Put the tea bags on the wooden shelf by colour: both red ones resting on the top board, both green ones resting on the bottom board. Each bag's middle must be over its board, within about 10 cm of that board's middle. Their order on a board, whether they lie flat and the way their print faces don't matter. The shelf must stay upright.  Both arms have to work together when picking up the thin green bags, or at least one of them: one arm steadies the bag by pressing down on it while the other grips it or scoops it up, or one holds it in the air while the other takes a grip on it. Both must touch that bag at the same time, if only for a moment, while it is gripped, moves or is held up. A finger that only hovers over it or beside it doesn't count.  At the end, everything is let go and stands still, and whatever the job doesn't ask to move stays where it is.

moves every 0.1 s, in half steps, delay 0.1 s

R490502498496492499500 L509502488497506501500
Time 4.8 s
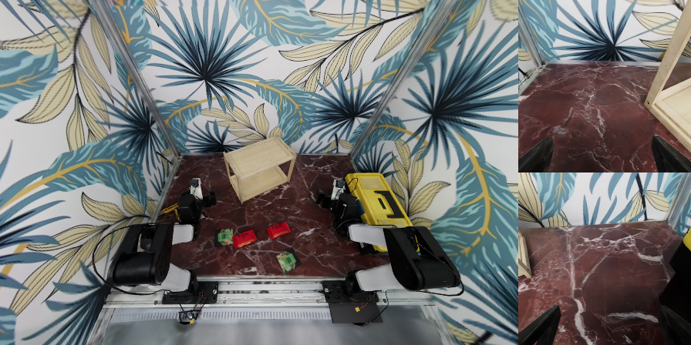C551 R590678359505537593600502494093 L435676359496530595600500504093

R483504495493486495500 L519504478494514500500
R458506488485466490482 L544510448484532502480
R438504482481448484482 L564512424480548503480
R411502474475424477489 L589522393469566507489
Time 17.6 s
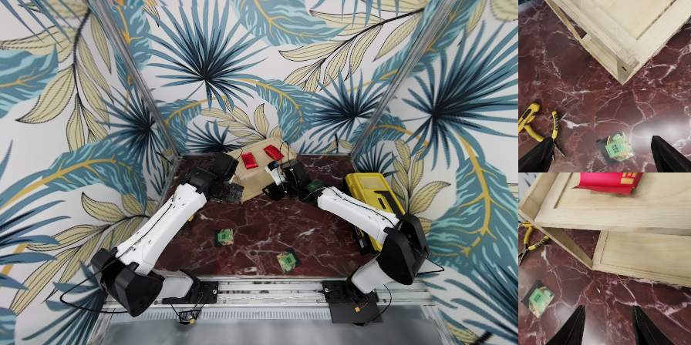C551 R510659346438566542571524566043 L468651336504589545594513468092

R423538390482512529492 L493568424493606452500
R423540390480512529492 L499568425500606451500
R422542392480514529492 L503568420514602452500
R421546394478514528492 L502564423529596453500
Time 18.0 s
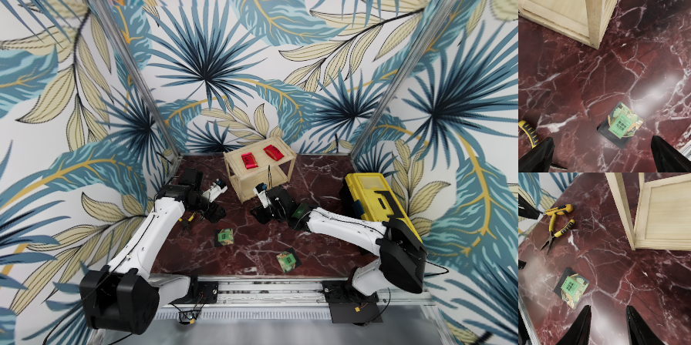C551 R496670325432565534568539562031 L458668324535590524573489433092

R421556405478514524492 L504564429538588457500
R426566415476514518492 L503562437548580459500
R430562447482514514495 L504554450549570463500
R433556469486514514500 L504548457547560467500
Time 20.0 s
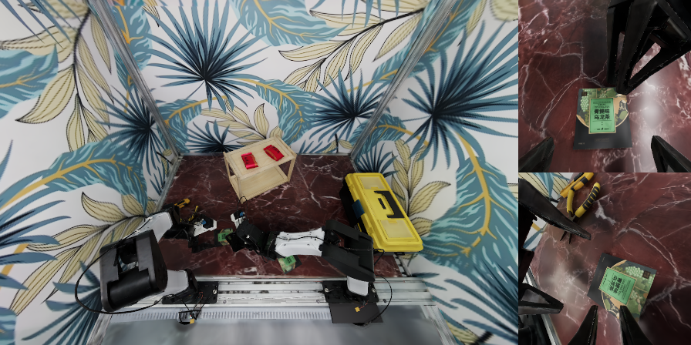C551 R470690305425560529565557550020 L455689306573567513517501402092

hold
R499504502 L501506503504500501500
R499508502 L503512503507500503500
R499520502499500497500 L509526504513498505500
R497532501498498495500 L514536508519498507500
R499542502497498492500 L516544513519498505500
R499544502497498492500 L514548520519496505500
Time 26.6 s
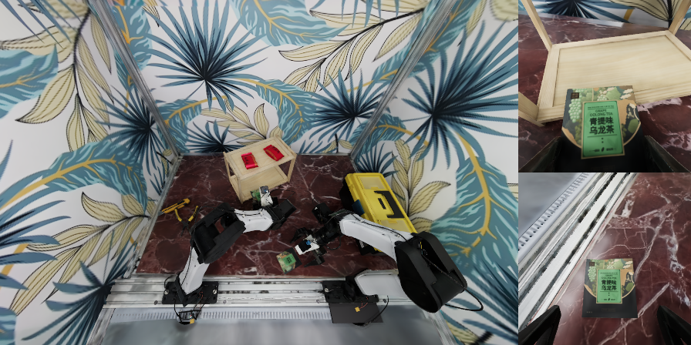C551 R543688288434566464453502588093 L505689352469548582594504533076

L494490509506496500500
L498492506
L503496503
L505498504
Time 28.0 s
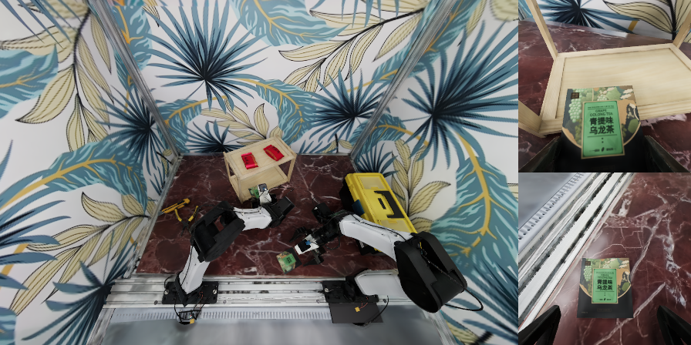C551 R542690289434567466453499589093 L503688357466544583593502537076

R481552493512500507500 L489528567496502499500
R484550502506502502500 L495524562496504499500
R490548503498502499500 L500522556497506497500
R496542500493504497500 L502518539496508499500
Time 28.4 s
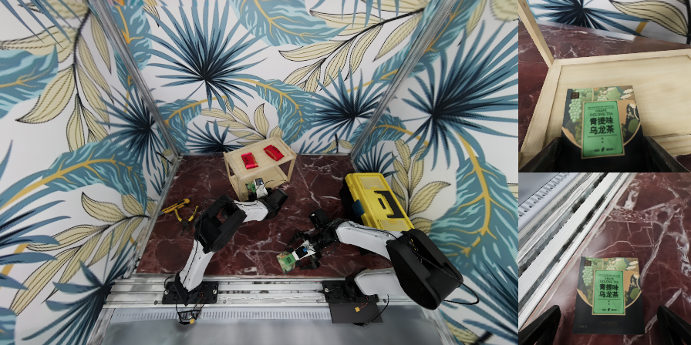C551 R540697287433567468453495588093 L498691367463544582592503540076

R500536496491502496500 L504516529496508499500
R500528494491502496495 L508512518496508499500
R503524493491502494495 L510510513497508497500
R506522496498500493492 L510508506497508497517
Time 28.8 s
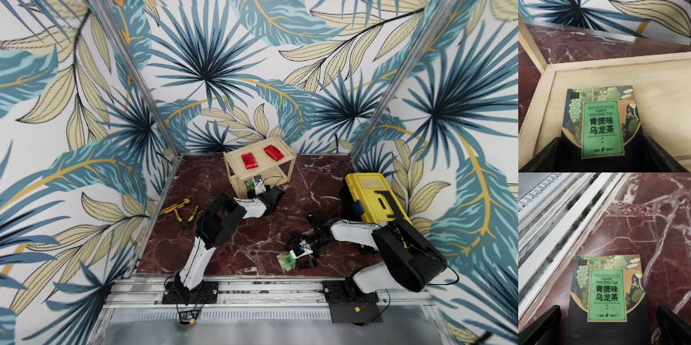C551 R539700287432565465454501589090 L497692371464544582592503539076

R506520500503500493492 L511510504497506497517
R508520501503498493492 L507510503496506499511
R509520499503498493492 L508510501496504499500
R509520499504498491492 L506508500
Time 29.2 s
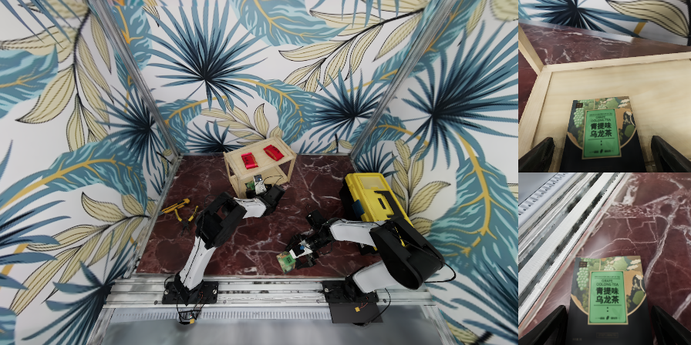C551 R539700287432564464455502589079 L498692372465544583593503538092

R511520500504498491492 L504506500
R511518498504498491492 L502504501
R511518498504500491495
R511518498504500491495
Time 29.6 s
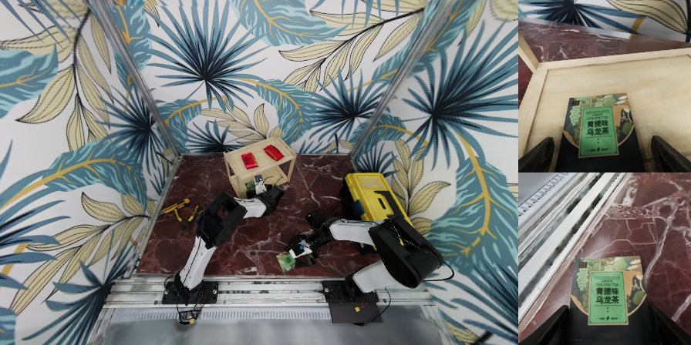C551 R538700287431563464455502589075 L499694372467546582593502536092

R511518498504500491506 L501498496
R512518496504500491500 L502498490
R512518496504500491500 L508494473
R512518496504500491500 L515490456
R512512496506500491500 L522478427
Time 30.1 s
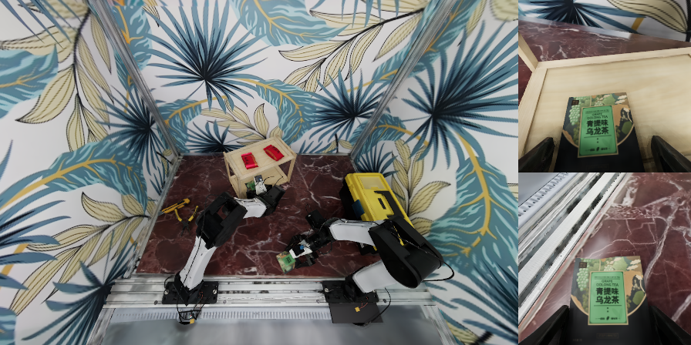C551 R538700287431563464455502589075 L499694371467546582593502536092

R511506498509500493500 L529466399
R511486498508500495500 L516444377499502502500
R511468500510500495500 L500428367500504500500
R504446517504506495500 L465414364498508499500
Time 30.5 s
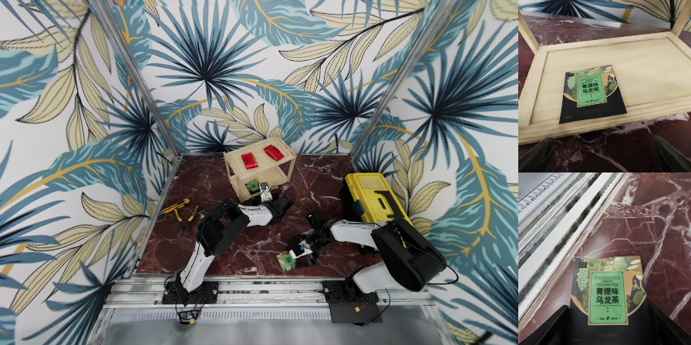C551 R539700287432565466455499589075 L506692357471548583595503532092

R497428531496514500500 L443408366498512499500
R481420570489532506500 L426412370496516500500
R476424596483548511500 L424418376493520502500
R469436628483564517500 L435440397490520503500
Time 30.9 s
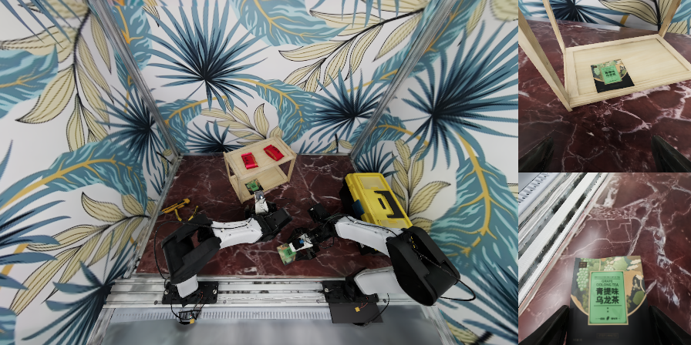C551 R539693295432569474461497592075 L500678337479550584597501524092

R465444650483574521500 L445460414490518505500
R460452669488582525500 L462488444491512507500
R458452683495588530500 L473506464492506510500
R462452696503596531500 L481512478494504509500
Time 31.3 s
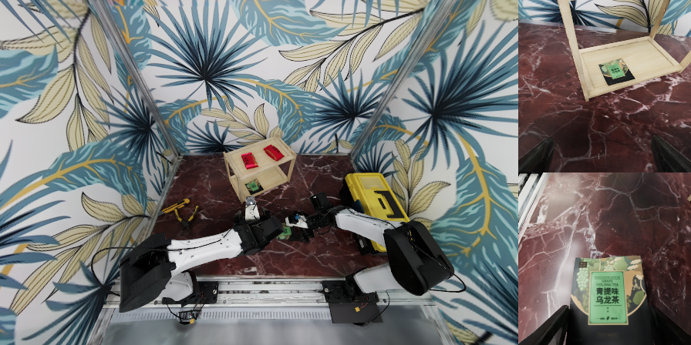C551 R536690316425566496497502600075 L494669327487552585599499516092

R467454706508602533500 L483510483495502507500
R477458708515608534500 L485508483496502505500
R483460708519610533500 L487506484
R484454683524600531500 L490502487
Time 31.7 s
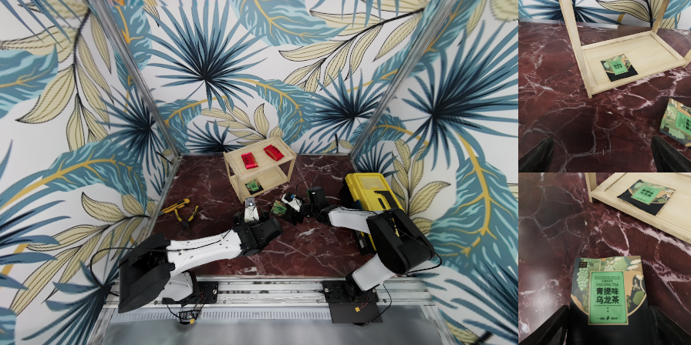C551 R534693342429562533545503589075 L493670326486553584599502515092

R489446665530590529500 L494498493
R494440624528568526500 L496496499
R498440594525550523500
R498444561521530519500
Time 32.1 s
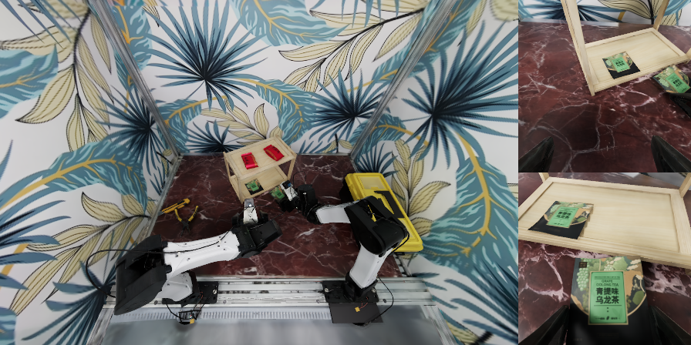C551 R533694361447556564577500564075 L492670324486554583599503514092

R492446542517514517500
R487452527514506514500
R483456521514500514500
R482456519512498513500
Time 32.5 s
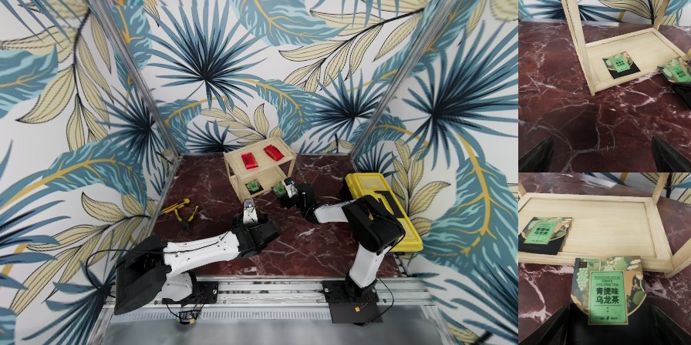C551 R535693365453553571583500555075 L492670324486554583599503515092

R480458518512496513500
R482462514511496511500
R486472509508496507500
R489486500502496505500
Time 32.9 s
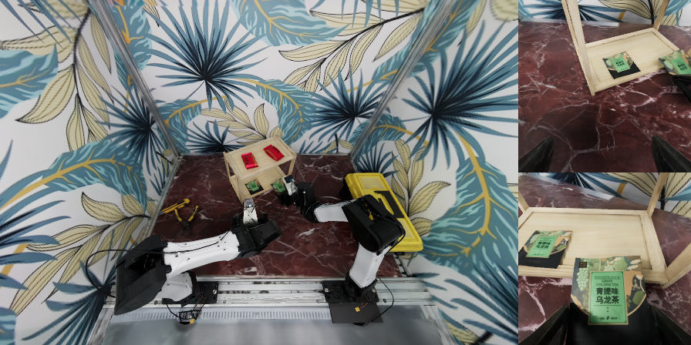C551 R534689367452548573584500555075 L492670324486554583599503515092

R493492497
R495496496
R498496499
R500496500
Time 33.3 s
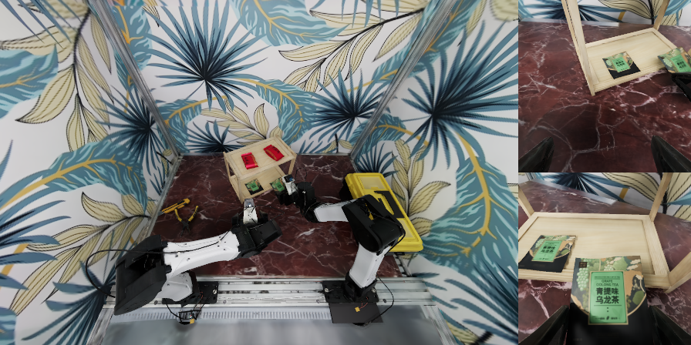C551 R533688367450547573583502556075 L492670324486554583599503515092

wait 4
R496500505
R491502512
R479510526
R470524538
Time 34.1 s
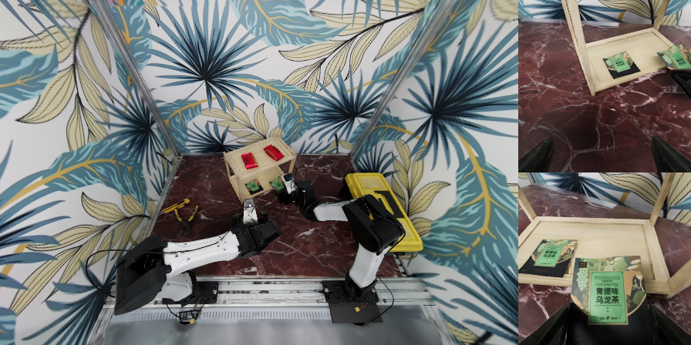C551 R531686369449545573583502556075 L492670324486554583599503515092

R465546546495502496500
R464562548491504494500
R468562543491504494500
R473554541491506494500
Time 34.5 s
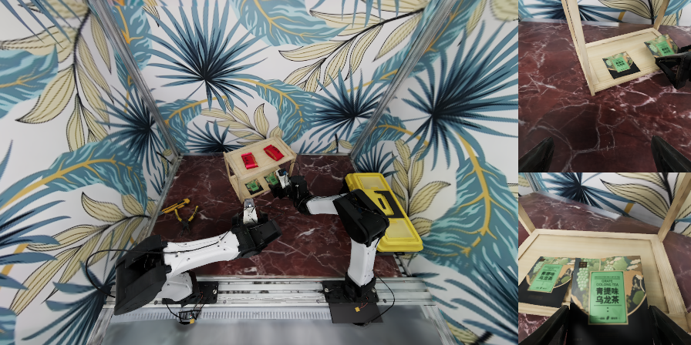C551 R524687377447543573582502558075 L492670324486554583599503515092

R486548531491506494500
R493546523491506494500
R499546513492506493500
R504548506492506493500
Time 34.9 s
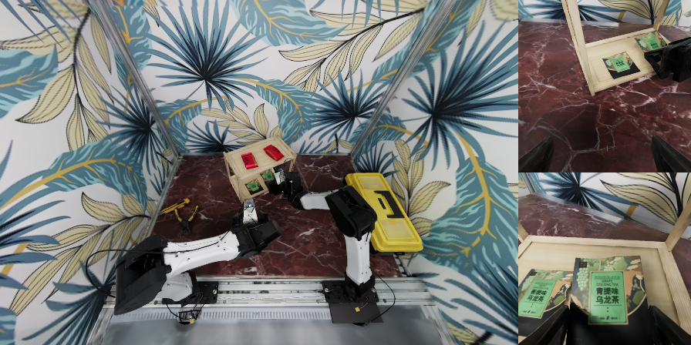C551 R520688383447542574582502558075 L492670324486554583599502515092

R506546500492504493520
R507542498491504494520
R507540498491504494513
R507538498493504495500
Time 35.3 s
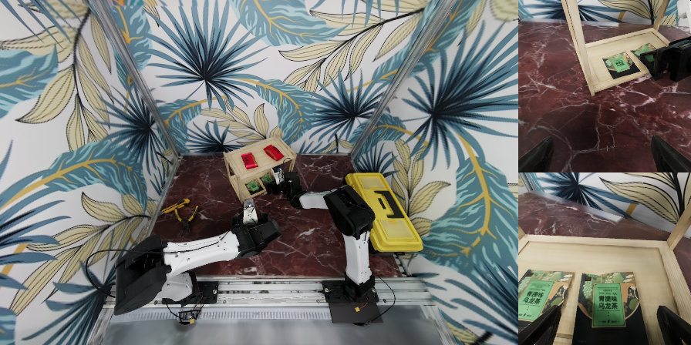C551 R519689384448543574582502557092 L492670324486554583599502515092

R509540499493504495500
R508536497493504495500
R508522495495502496500
R508506495
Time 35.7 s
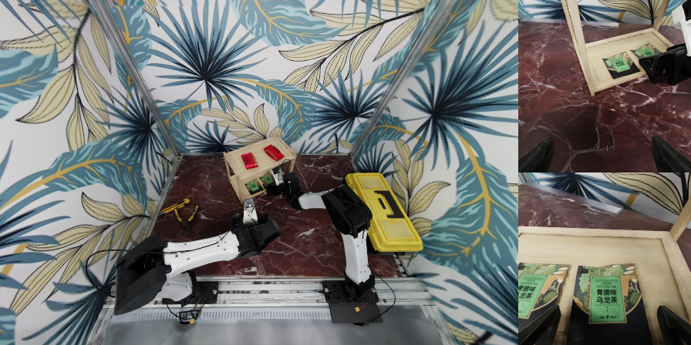C551 R520693383449546573583502556093 L492670324486554583599502515092

R516496481
R523492468
R540482442
R553468424
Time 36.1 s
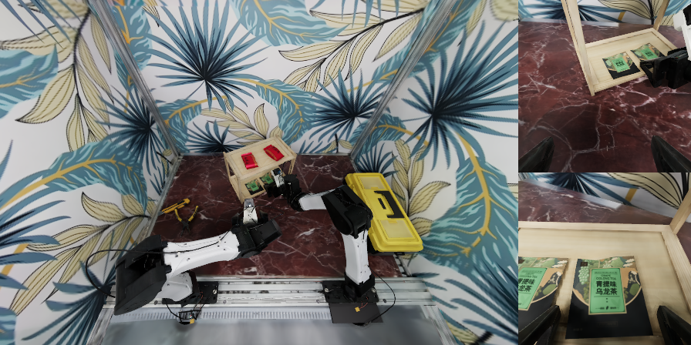C551 R521694381450547573583502556093 L492670324486554583599502515092

R567456406
R571442401
R563430415509500504500
R555426431511500504500
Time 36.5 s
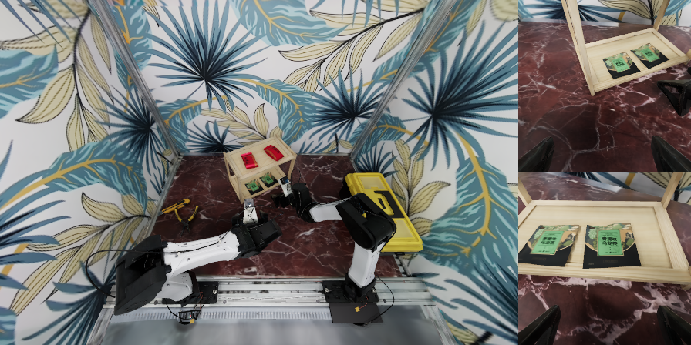C551 R531692364451551571583503556093 L492670324486554583599502515092

R537444454511498504500
R528464468507498503500
R518482481
R511488487
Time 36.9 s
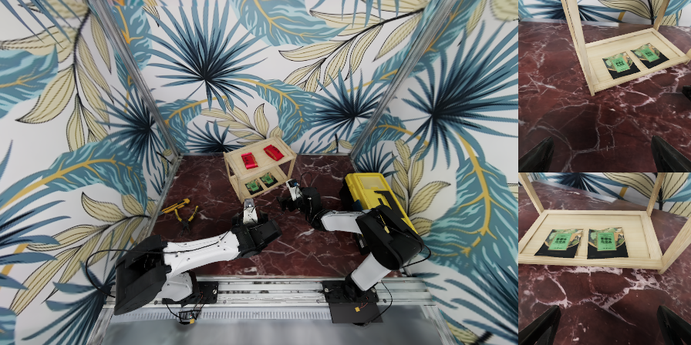C551 R536685358451548573584502555093 L492670324486554583599502515092

R507486492
R507486492
R507486492
R504486495
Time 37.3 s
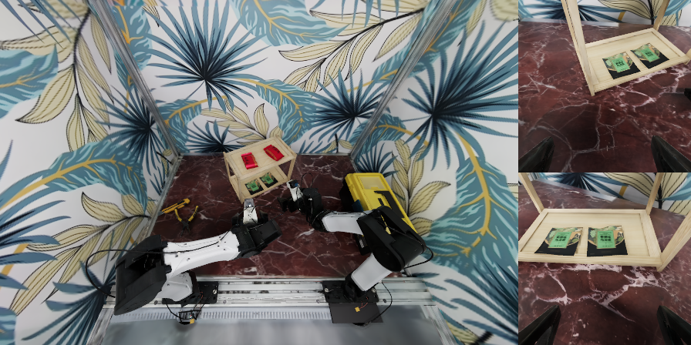C551 R537684357451548573584502555093 L492670324486554583599502515092

R501492498
hold
hold
hold
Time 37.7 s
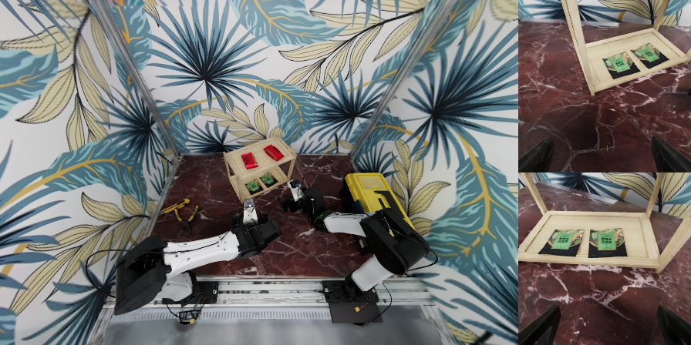C551 R537683356450547573583502556093 L492670324486554583599502515092

hold
hold
hold
hold
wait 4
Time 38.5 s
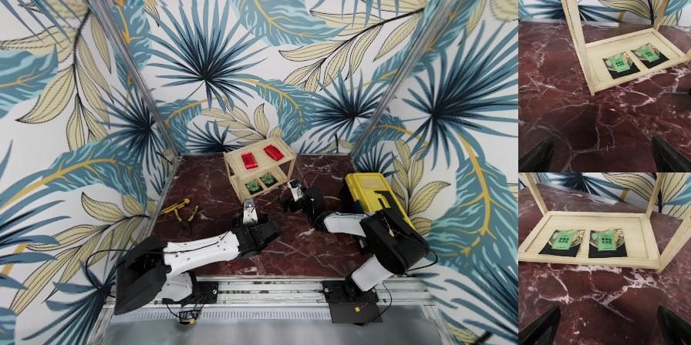C551 R537683356450546573583502556093 L492670324486554583599502515092

hold
hold
hold
hold
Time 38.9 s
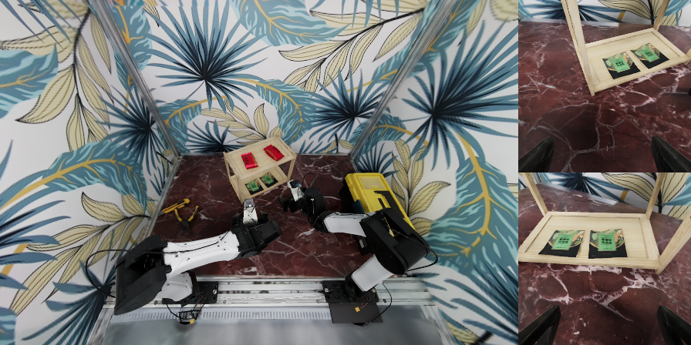C551 R537683356450546573583502556093 L492670324486554583599502515092

done
